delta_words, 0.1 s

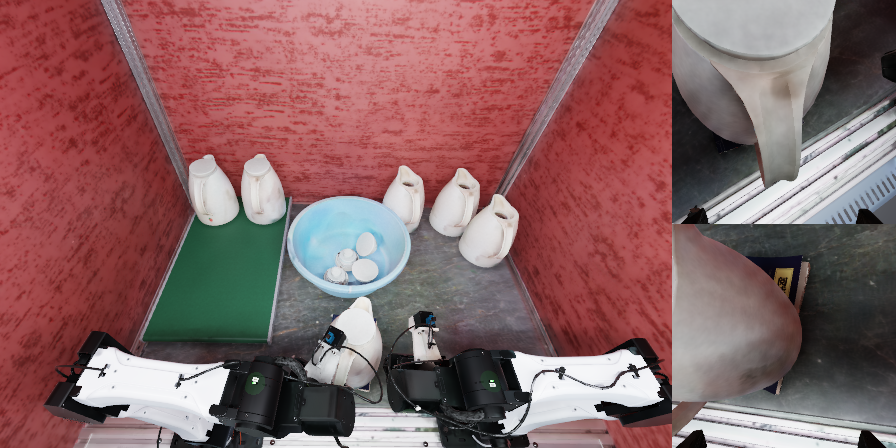R 160 670 217, -22 82 53, 97 22 6, 67. L 13 654 176, 42 80 44, 85 -16 -51, 68. Camera 867, 2 74 67, 100 -3 0

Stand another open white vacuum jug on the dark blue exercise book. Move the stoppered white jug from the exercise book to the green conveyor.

R right 53 down 6 away 38 tipaway 1 ccw 3 tipright 11 open 1 L right 11 down 4 away 2 tipaway 4 ccw 4 tipright 5 open 1
